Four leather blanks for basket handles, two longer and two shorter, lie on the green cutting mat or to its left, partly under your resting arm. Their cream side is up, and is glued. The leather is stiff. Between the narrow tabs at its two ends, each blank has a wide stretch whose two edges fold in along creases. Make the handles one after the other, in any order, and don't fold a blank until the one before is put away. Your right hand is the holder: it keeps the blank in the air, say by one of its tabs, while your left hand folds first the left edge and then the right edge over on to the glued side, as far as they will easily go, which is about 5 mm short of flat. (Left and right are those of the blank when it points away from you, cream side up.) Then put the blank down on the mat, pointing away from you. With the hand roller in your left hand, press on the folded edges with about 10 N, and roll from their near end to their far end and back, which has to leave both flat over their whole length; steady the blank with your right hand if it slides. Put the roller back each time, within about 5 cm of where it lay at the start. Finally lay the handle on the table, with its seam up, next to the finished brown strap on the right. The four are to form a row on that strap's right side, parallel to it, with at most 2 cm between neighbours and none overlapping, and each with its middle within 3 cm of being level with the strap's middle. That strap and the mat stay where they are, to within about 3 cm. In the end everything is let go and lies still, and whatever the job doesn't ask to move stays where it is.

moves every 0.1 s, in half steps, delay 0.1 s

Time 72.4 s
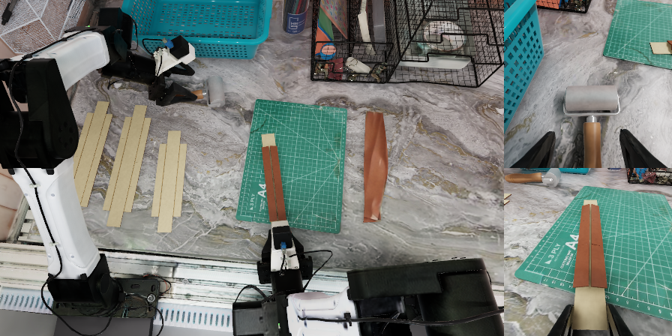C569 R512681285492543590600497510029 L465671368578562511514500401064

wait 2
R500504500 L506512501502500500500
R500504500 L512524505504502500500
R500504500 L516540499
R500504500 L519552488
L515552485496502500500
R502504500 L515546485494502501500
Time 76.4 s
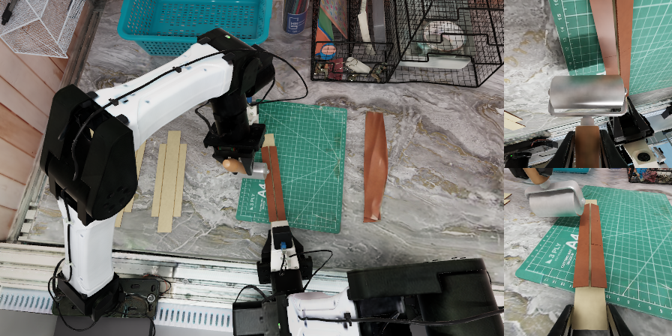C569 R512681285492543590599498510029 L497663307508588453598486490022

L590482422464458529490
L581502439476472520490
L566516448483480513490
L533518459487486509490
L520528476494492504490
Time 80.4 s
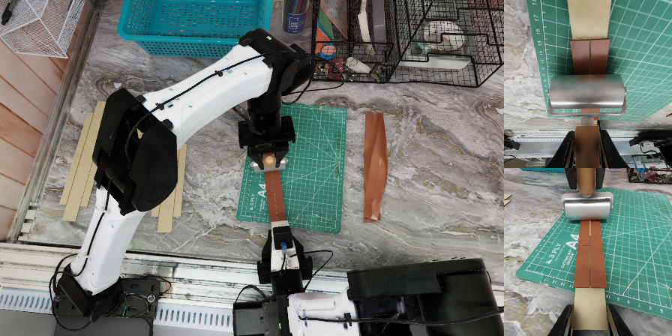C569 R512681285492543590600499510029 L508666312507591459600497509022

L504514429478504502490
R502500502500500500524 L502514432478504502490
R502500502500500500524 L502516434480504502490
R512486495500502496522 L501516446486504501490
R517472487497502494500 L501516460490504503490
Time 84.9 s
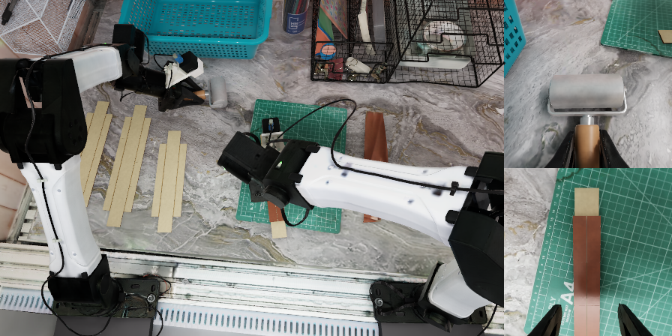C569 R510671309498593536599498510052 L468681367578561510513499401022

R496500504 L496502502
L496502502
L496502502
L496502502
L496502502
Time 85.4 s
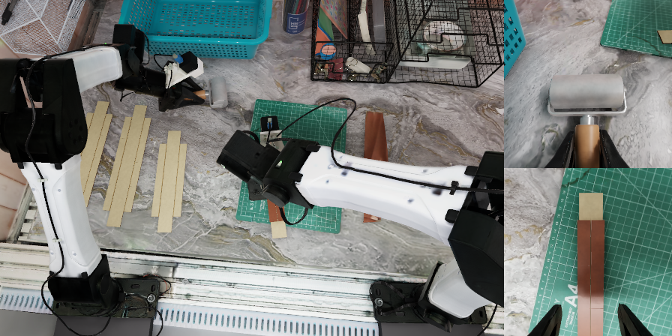C569 R509671310497593537599500510052 L468681367579561510512499401022

L496502502
L496502502
L496502502
L496502502
L496502502
L496502502
L496502500
L496502500
L496502502
L496502500
L496502500500500502526
L496502500500500502526
L498500500500500500522
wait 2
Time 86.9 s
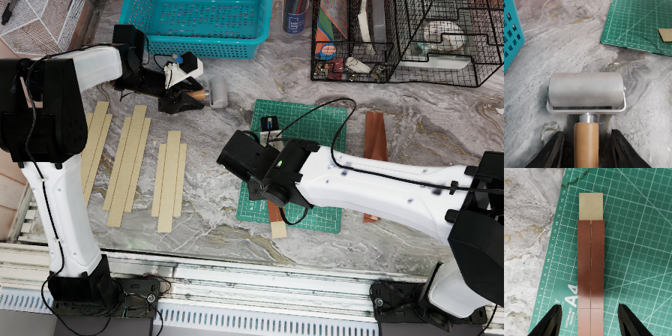C569 R509671310497593537599500510052 L467681367578562509513499401046

hold
R494512504500500502500 L498482502498496502540
R489526511503500506500 L494468503494492504540
R493540511 L488442497491480511521
R499550508500500502500 L481418494489468517500
R500544504 L477414462482452524500
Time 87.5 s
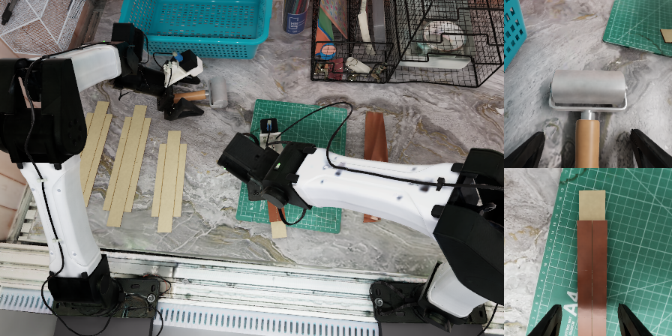C569 R509676311497593537600500509052 L465680366573567511520494402085

R496536504 L480414435476444524500
R498524500500498502500 L485432421474438524500
R498518500 L489450421472434524500
R498510500 L493466420470432525500
R498508500 L489472419470430525500
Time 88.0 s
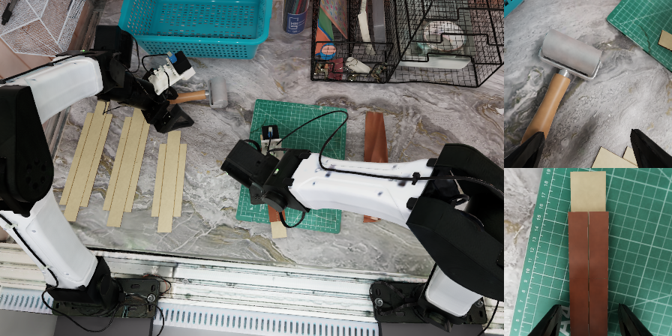C569 R510681311497593536600499509052 L459673350551584518557483419085

R498508500 L487472421472430526500
R498508500 L485474415470430527500
R500508500 L487474413470430527500
R500508500 L484478409470430527500
R502508498498498500460 L486480407470430527500
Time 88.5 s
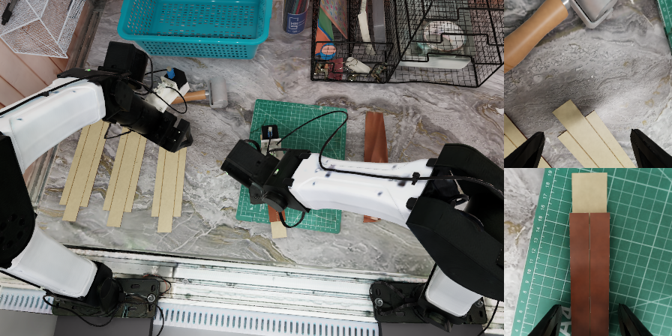C569 R509681311497593537600500509052 L455671334524596515587486453085

R500508498498498500460 L486482407472430526500
R510506495498498496467 L491486412476434522500
R513504491496500494469 L495490418480440520500
R515494489495500492469 L495500420485452513500
R519484488493500491468 L497506422489464509500
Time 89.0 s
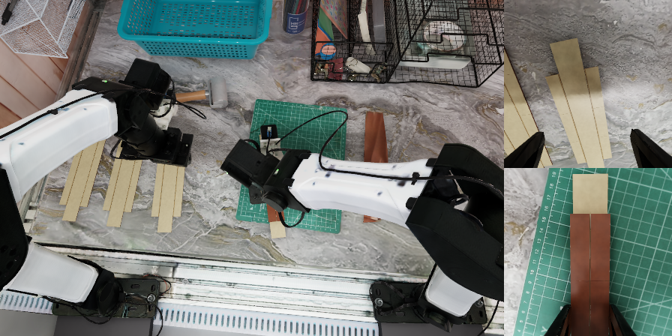C569 R509681311496593537599500510033 L453672320503600504599497489085

R511464493496500494490 L493512422492478505500
R502444500500500500490 L494512430496488500500
R498446500 L500502454500494498500
R496452502 L508492479504496496500
R492456505503500506490 L514486497507498493500
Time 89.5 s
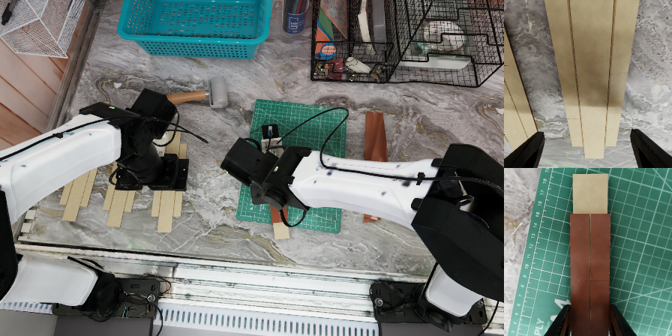C569 R511680310499594535599497510033 L450677308498600497600502498085

R491460507504500506490 L514486499507500493500
R489460507504500506490 L514486499507502493500
R487460507505500508490 L514486497505502494500
R489464507505500508490 L512488497505502494500
R494476504 L508494495
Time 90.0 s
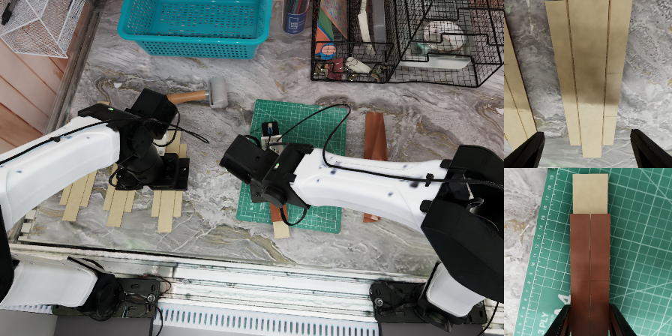C569 R510675311497593536599499510033 L451675308499600500600501498085

R498492500 L506500496
L506502496
R502506498 L504500498
R500504500
R500504500
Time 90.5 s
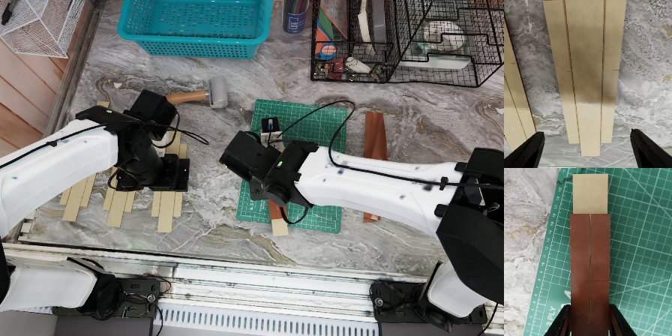C569 R510674311497593536599500510033 L451675308500600500600500498085

R500504500
R500504500
R500504500
R500504500
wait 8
R518492498500498498490 L502516502502498498500
R536482495498496496490 L506532501506496497500
R566468498498498496490 L506542497504496498500
R589452503500500500490 L504542498502496500500
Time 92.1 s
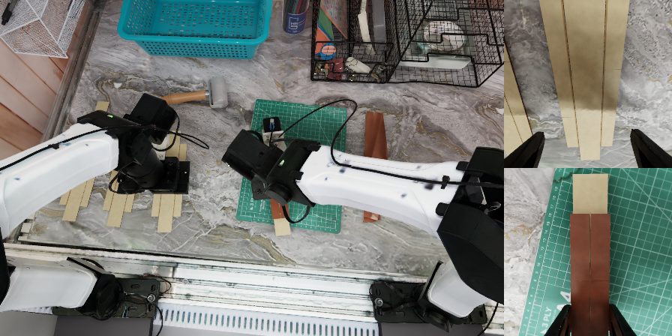C569 R513674311498594535599498511033 L451678306500600500600500499085

R613452506502504502490 L504534502
R627462509500506502490 L502530500498498500500
R635482507498506498490 L502522502
R635494507498504498490 L502514502
R633498505498502498490 L502510502
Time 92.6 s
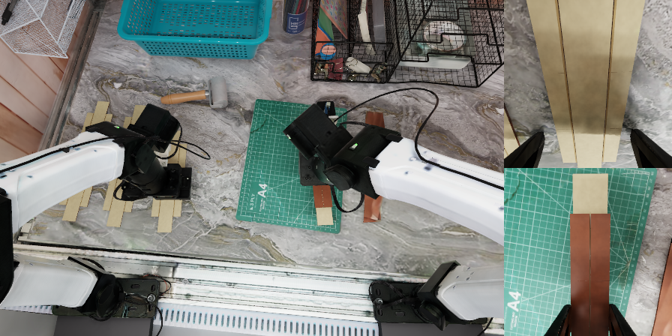C569 R539667316499593537600500501033 L451682306501600501600499500085

R629496509498500500490 L500510500
R620490520504500504490 L500510498
R617490528508498503490 L500510498
R615498534512502503490 L500508498
R614504542516504503490 L500504498
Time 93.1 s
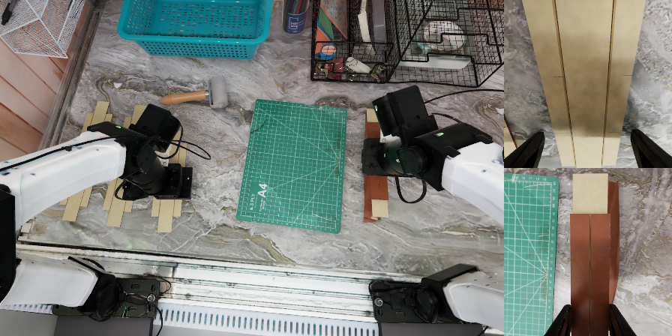C569 R568667320503593536600500490033 L451683306501600501600499500085

R587532529512502501490 L500504498
R559556513506498501490 L500504498
R522566500502492502490 L500504498498498500460
R502562498500492502490 L500504498498498502460
R494540503502494502490 L502500498498500500460
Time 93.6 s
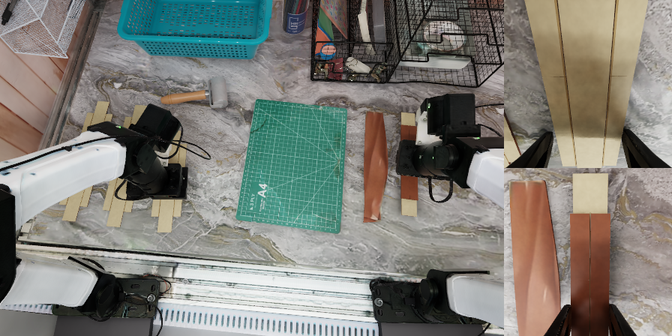C569 R582679320506594535599499486033 L451683306500600501600500500063

R492526505 L502496498498500500460
R494514504 L502496498498500500460
R496506502 L502496498498500500460
R496502504 L502496498
R496502502 L502496498
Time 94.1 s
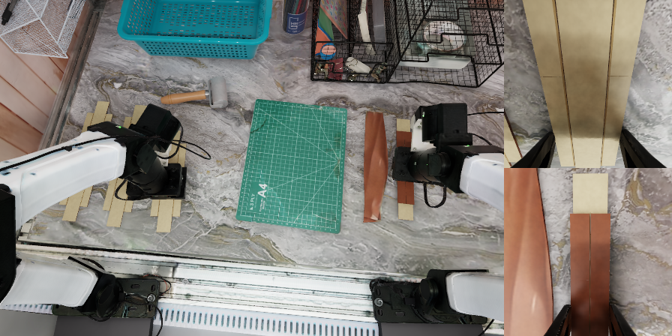C569 R582682321506593536599499487033 L451683306500600501600500500063

R494502501 L502496498
R496502498
R496502498
hold
hold
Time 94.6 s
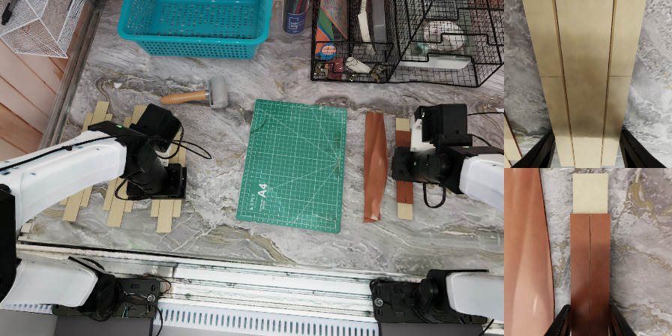C569 R582682321505593537599500487033 L451682306500600500600500501063

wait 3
R496494502
R492490505
R492490505
R494490504
R498490504
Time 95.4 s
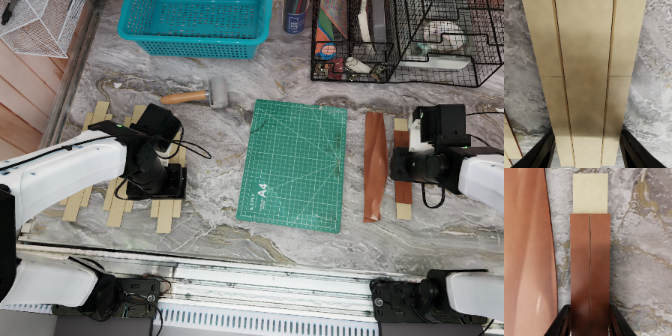C569 R581682321504593537599500488033 L451682306500600500600500501063

R498490504
R498490504
R498490504
R499490506
R500490504
R500492504
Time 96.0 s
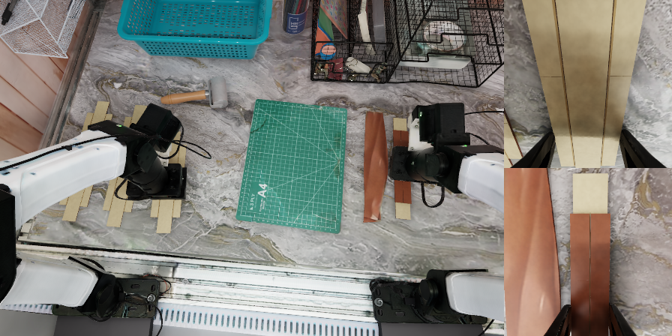C569 R580681321504593537599501488033 L451682306500600500600500501063

R500496502
hold
hold
hold
R502498500500498500514
R502498502500498500508
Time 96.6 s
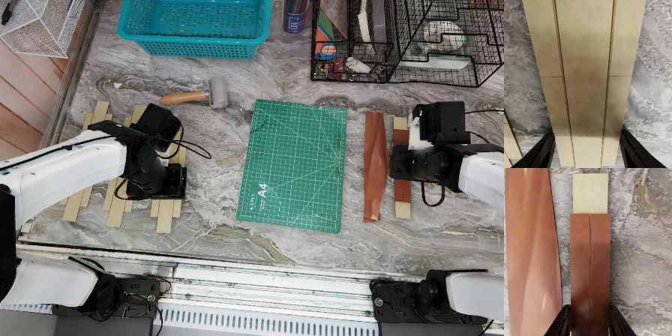C569 R580681321504593537599501487033 L451682306500600500600500501063

R502498500500498500507
R502500500
hold
hold
hold
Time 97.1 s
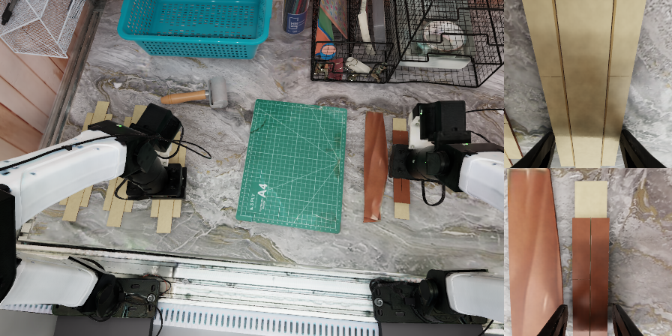C569 R580681321504593537599501488041 L451682306500600500600500501063

R500496498496500500500
R502488500494500499500
R503472488488500499500 L497480484492498501490
R502464476484500499500 L491460467484494503490
R502436478490504497500 L504426478490482495490
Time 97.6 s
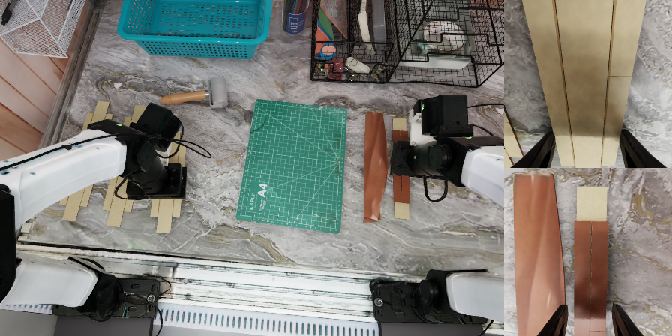C569 R580676322504594535599500488041 L451681306500600498600500501063

R503414486497506494500 L517398492497470486490
R476392496517500492500 L550384524510452471490
R450380498533496489500 L574386544517440462490
R412414475539484487500 L598420542513438459490
R396446461541482486500 L613448535507440459490
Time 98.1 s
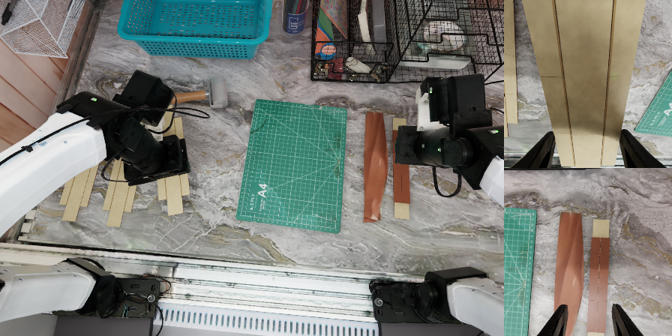C569 R571654322504586551600498496041 L462660313516598510596482523063

R391478451539480487500 L610474525501448466490
R398494455539484487500 L601486526500456472490
R397488467545486490520 L583492527500468480490
R391476475552486496520 L568490526501478486490
R377470472556482499512 L544490522501486490490
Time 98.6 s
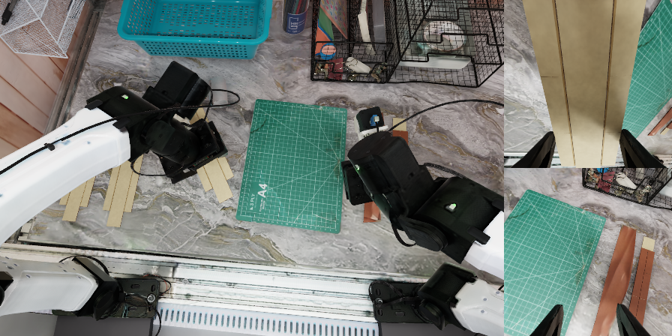C569 R544651309492572569596488524060 L480658316527595513585470542063

R365468467558478499500 L523492516501490492490
R360476460556476497500 L507496507502494496490
R362480456554474497500 L502498504
R358482456546478502500 L502498504
R350480457541478505500 L502498504
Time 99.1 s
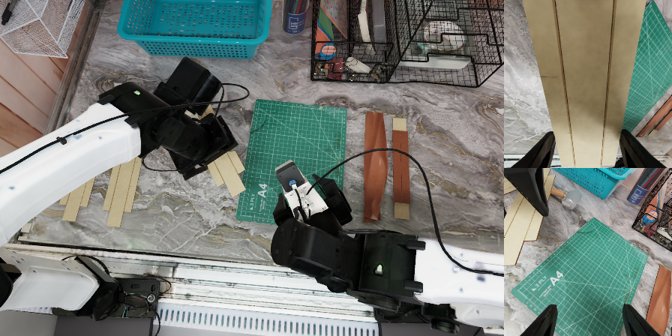C569 R515651296474553581584471546061 L483657317529595515583468545063

R358486486529486510500 L502498504
R370492511521492512500
R417506539515502511500
R454518554511506507500
R484520552508508503500
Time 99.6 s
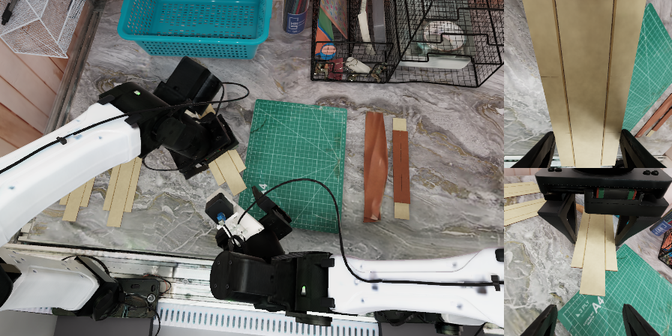C569 R493654296468544584579465549061 L483657318530594515583467545063

R491520541506506503500
R490516521
R491512509
R494510503
R496512500
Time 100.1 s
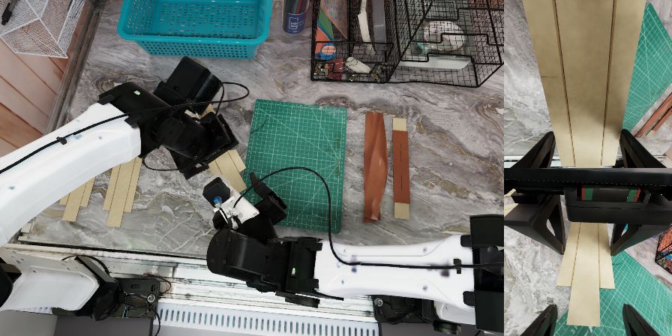C569 R493655302470542585581464546061 L483657318530594515583467545063

R498512500
R498514502
R500514502
R502512500
R502506500
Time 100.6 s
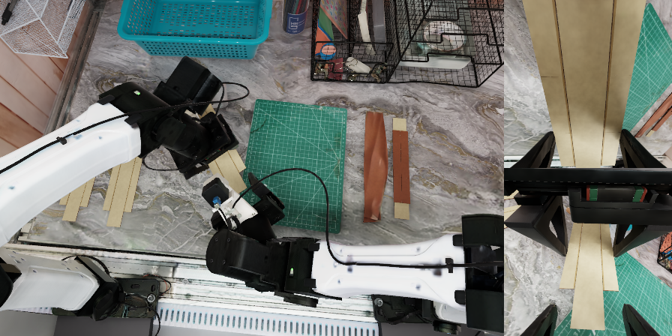C569 R492656302469542586581465546061 L483657318530594515583467545063

hold
hold
hold
hold
R502502500500500498460
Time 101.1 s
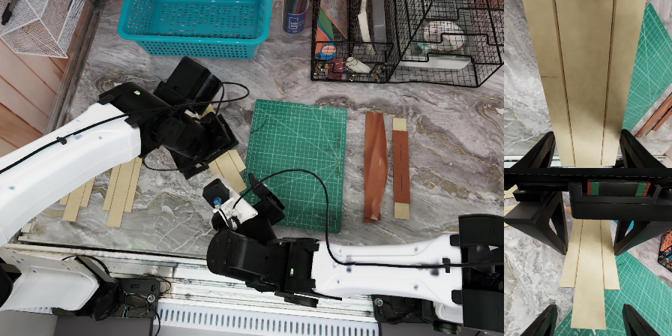C569 R492656302469542586581465546061 L483657318530594515583467545063

R502502500500500498460
R502502500500500498460
R502500500500500498472
R502502500500500498472
R502500500500500498472
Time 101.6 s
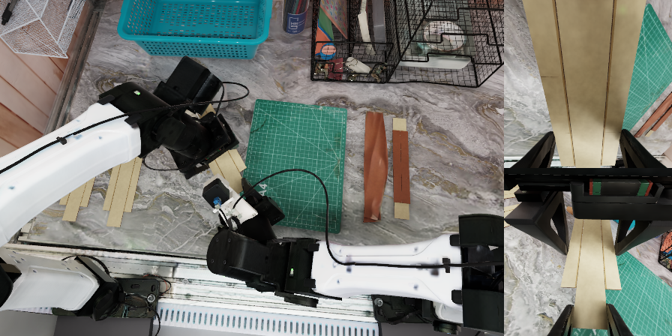C569 R492656302469542585581465546029 L483657318530594516582466546063

L498500498500500500524
L498500498500500500524
L498500498500500500522
hold
hold
